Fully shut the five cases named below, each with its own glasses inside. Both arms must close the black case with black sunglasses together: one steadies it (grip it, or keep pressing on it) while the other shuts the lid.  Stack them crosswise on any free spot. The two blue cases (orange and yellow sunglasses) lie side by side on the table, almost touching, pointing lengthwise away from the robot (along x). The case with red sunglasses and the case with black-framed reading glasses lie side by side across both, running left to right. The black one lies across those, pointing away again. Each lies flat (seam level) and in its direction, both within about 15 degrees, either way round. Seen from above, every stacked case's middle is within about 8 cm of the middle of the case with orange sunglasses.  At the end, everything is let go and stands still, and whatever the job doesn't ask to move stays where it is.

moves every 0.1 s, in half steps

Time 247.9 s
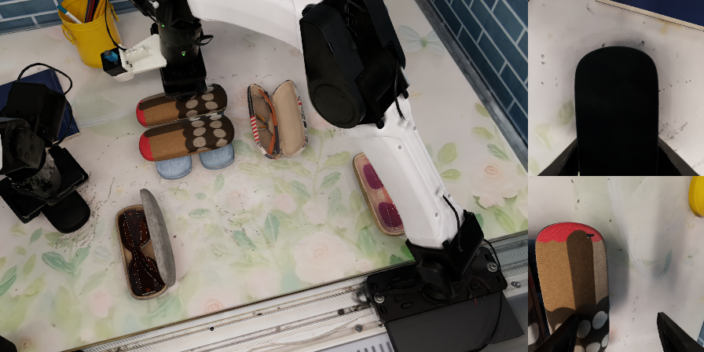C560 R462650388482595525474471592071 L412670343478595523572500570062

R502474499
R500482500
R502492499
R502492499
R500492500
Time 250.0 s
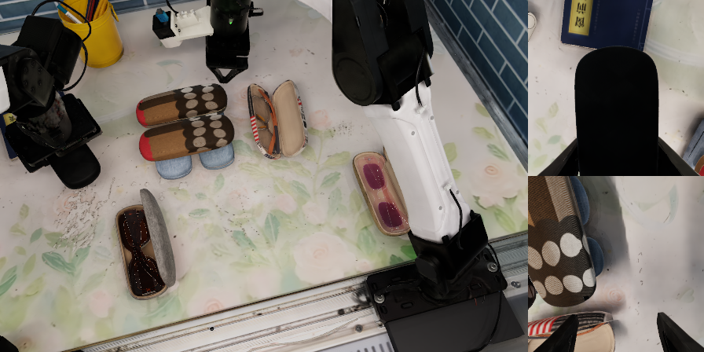C560 R483649397485598510495489599071 L422651355481595525578499562062

R550464504487522517500 L551448542502518499490
R550466498487522519500 L557452537500518500490
R559472494483524520500 L571448545500522500490
R543472494487520517500 L558454539500518498490
R544472497487520519500 L561456536500518498490
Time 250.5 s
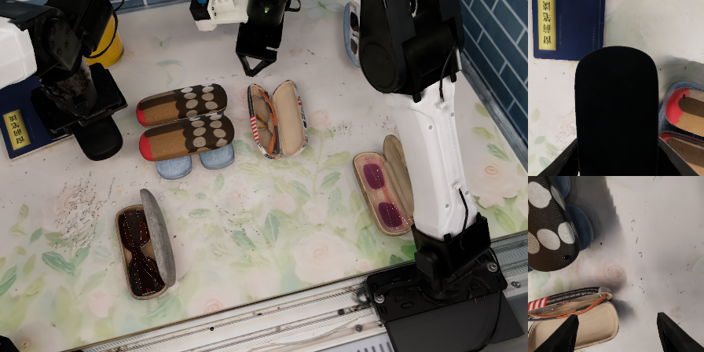C560 R496649399480598504511499599071 L433644363484595527585499553062

R544474490487522519500 L565460530500520500490
R552476488485524521500 L578458536500522500490
R538472489489520518500 L567464529502520500490
R539470493491520520500 L568466525502520499490
R538472487490522522500 L571468522500520500490
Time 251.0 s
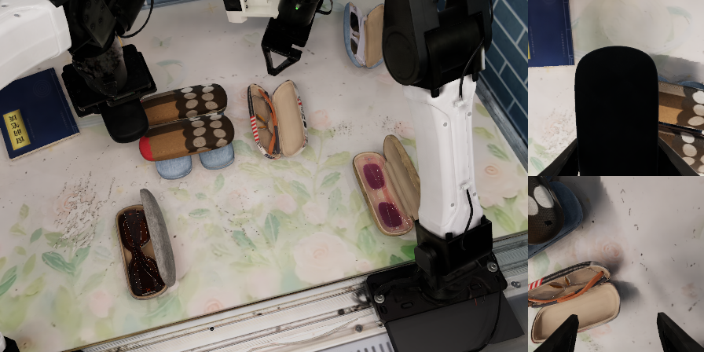C560 R507650399474597497525509597071 L445640369487595528590500544062

R548474483488524524500 L586466528500522498490
R534472488491520520500 L573470522502520499490
R533470490493522521500 L575484514500520498490
R533472483490522522500 L576494511500522500490
R543476478488526524500 L589498516502524499490
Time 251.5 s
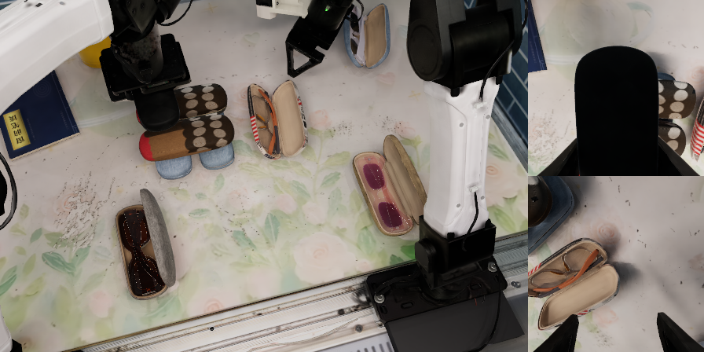C560 R517651398466594494537519591071 L459639373490595529595500533062

R529472482491520518500 L571496512502518499490
R540474481490526522500 L544488507502512499490
R548474473487532528500 L519480507503506497490
R560478459482538533500 L508478508505504497490
R567474463483544535500 L508478508505502497490
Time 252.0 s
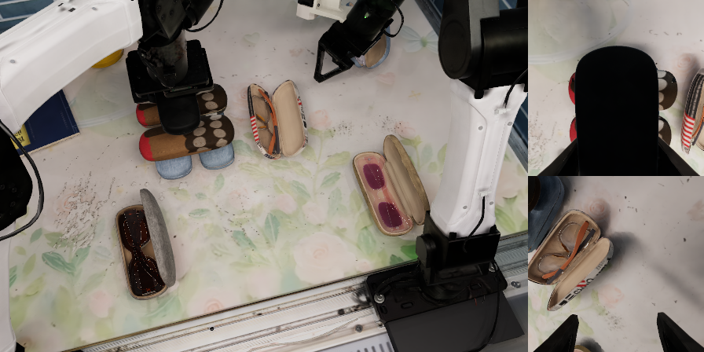C560 R531652394455589491553534578071 L466641373491595529596501526062

R559474463485544535500 L508478510505502497490
R545472460487540536500 L506482508
R519472472493528529500 L505490505
R515472475495526528500
R512472476495524528500
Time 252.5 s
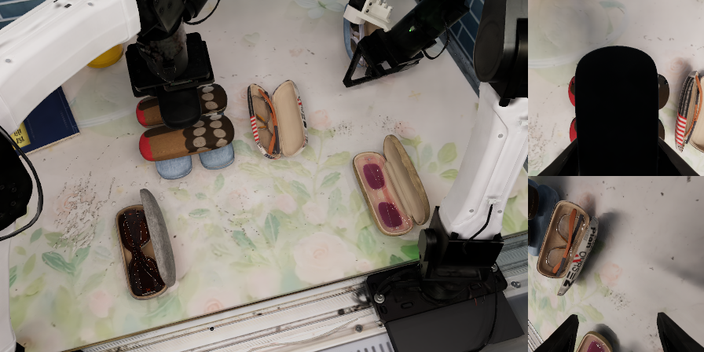C560 R542652388442581495563549560071 L467638374493595531597499526062

R514474468495526528500
R512472478497520522500
R505472481499518520500
R500472484500514518500
R499476479500514518500
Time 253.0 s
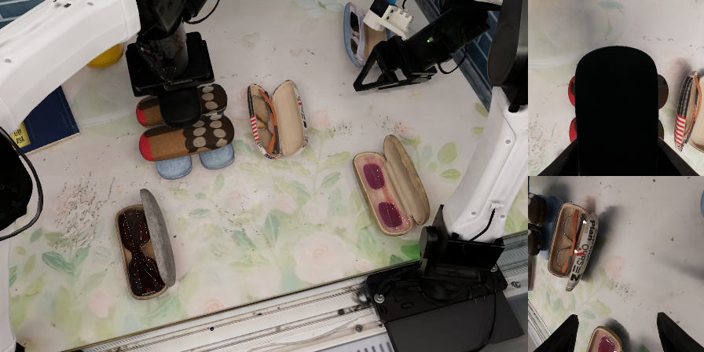C560 R546652384435576499565557550071 L467638374493595531597499526062

R502476482500516516500
R502476482500514516500
R502476484500514516500
R502476484500514516500
R495476486501510513500
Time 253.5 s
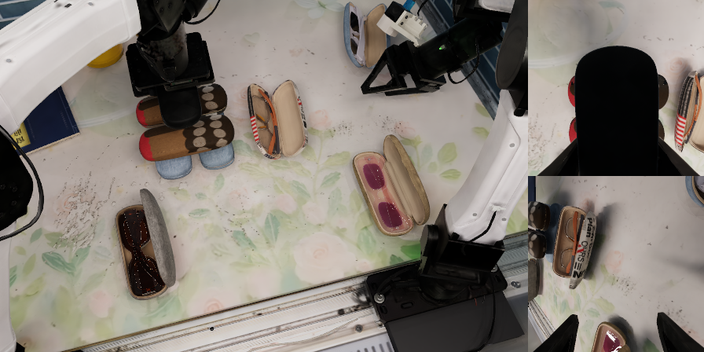C560 R549652381431573502566562543071 L467638374493595531597499526062

R492476490503506511500
R489476493506504510500
R489476493504504509500
R489478493504504509500
R491476494504502507500
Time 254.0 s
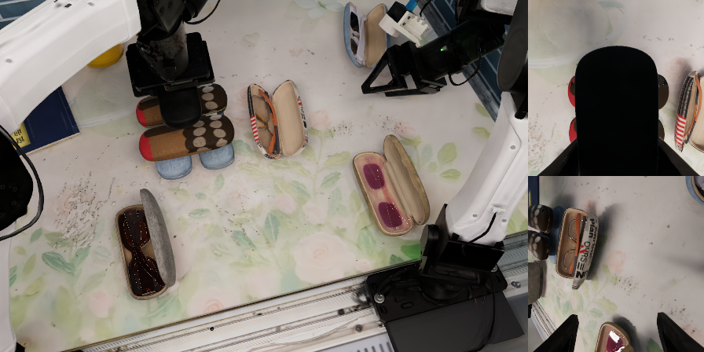C560 R549651381430571504566563542071 L467638374493595531597499526062

R493480494504502507500
R495488497
R497496495
R497502497
hold
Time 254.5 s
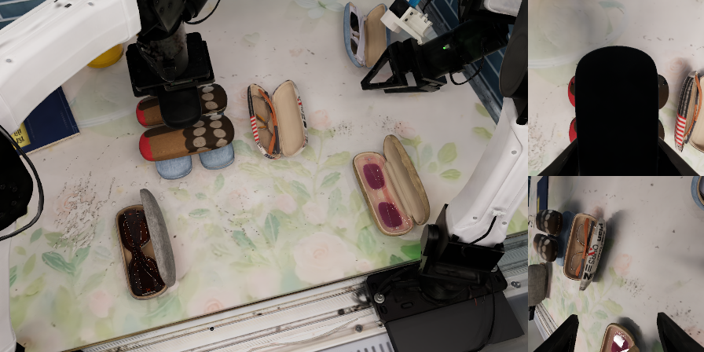C560 R548649381428569506564564543071 L467638374493595531597499526062

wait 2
L500506500
L500512500
L500518500
L500524500
L499524498
L499524498
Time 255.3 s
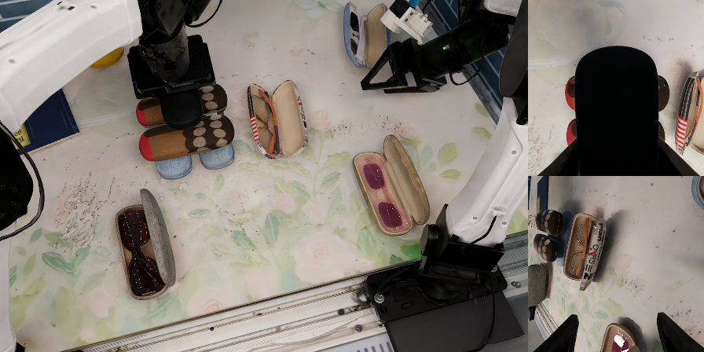C560 R548649381428569506564564543071 L467640374493595531597499526062

L499524498
L497530495
L497530495
L497524497
L498520500
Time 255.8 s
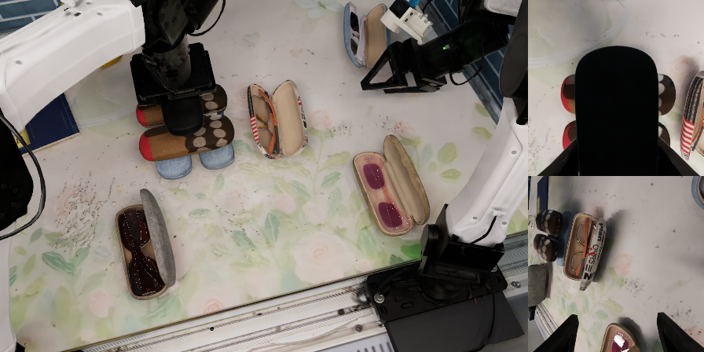C560 R548649381428569506564564543071 L467643374493595531597499526062

L499522498
L497526497
L497526497
L499520498
L499520498
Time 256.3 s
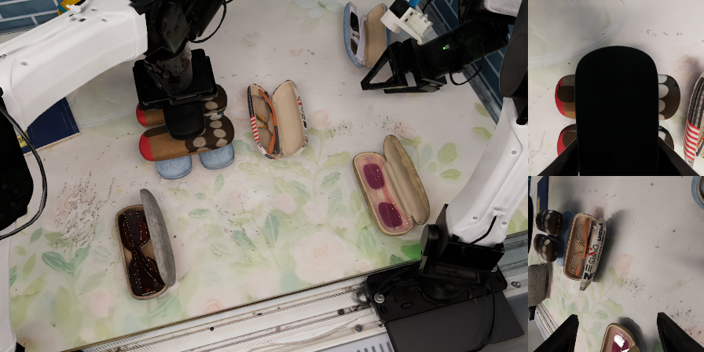C560 R548649381428569506564564543071 L467646374493595531597499526062

L497524497
L497526495
L497526495
L497522497
L497520497
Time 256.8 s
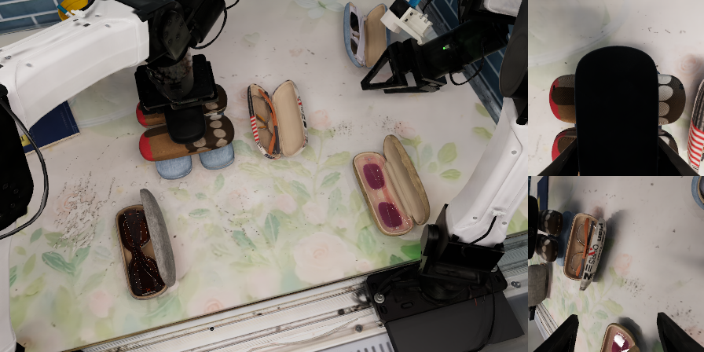C560 R548649381428569506564564543071 L467649374493595531597499526062

L497520495
L497522495
L495522495
L495522495
L495524495
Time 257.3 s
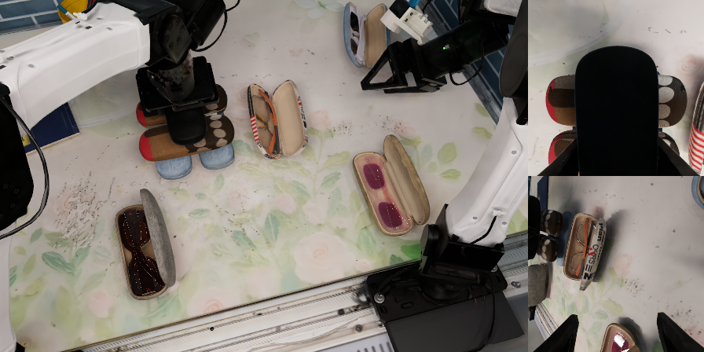C560 R548649381428569506564564543071 L468650375493595531597498526062

L495526495
L495528495
L500500500500500500490
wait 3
L500502500500500500528
L500502500500500500528
L500502500500500500521
hold
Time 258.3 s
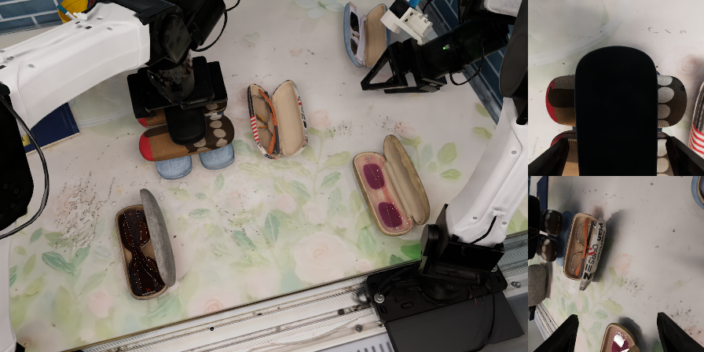C560 R548649381428569506564564543071 L468650375494595532597498526088

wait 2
L500490500
L498476500
L499464498
L497458495
L490454491
L483448492495498503500
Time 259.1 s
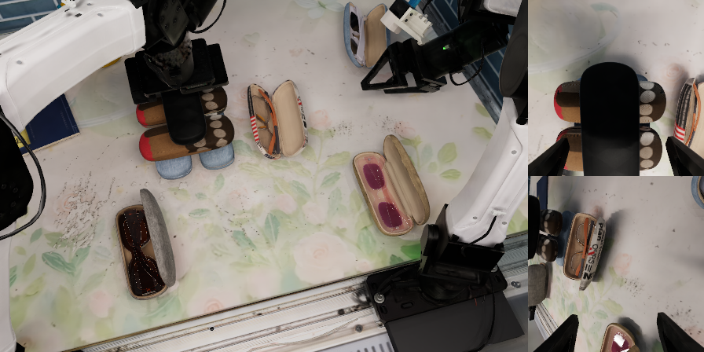C560 R548649381428569506564564543071 L469641377495594535597496525088

L456450502493490504500
L427452511491484504500
L419472511490482506500
L430492501488486505500
L453506490486492505500
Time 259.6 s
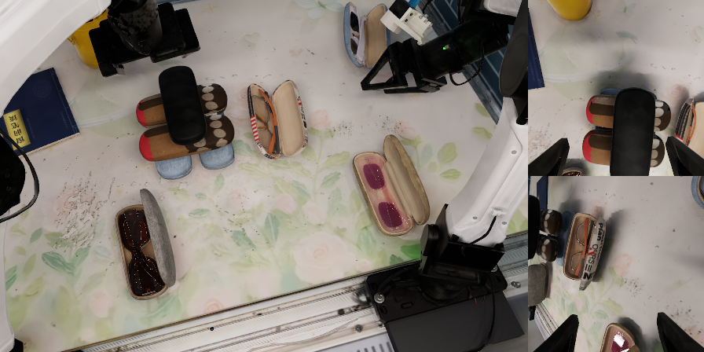C560 R548649381428569506564564543071 L457632381492594534594495535088

L469506490489494503500
L479502493493496502500
L479500495493496502500
L474500498495494503500
L473498500495494503500
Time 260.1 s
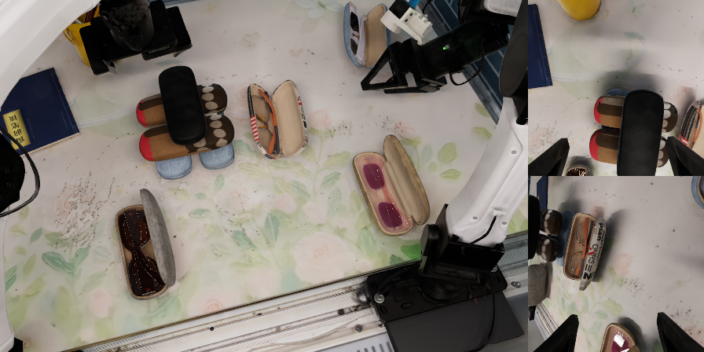C560 R548649381428569506564564543071 L455631381491594533593496537088

L476500498495494503500
L483502496495496503500
L487504495495498503500
L489506493495498503500
L489506495
